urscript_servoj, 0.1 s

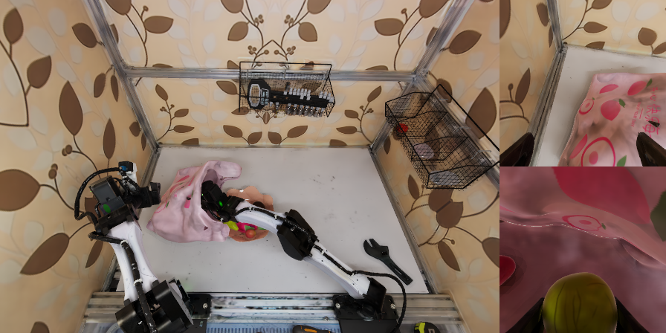R joints 58 163 140 -5 -6 -20, 377 325 62, 39 80 -46, 92 -30 26, 59. L joints 35 62 54 -30 27 15, 307 430 254, 84 4 -55, 10 -99 7, 93. Camera -140 83 917, 63 -1 -77, 0 -100 1
servoj([1.0043, 2.8389, 2.4475, -0.0950, -0.1025, -0.3460]) # right
rq_move(92) # right
servoj([0.6076, 1.0745, 0.9424, -0.5205, 0.4632, 0.2533]) # left
rq_move(0) # left

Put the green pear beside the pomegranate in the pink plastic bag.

servoj([1.0047, 2.8385, 2.4532, -0.1013, -0.1130, -0.3442]) # right
rq_move(105) # right
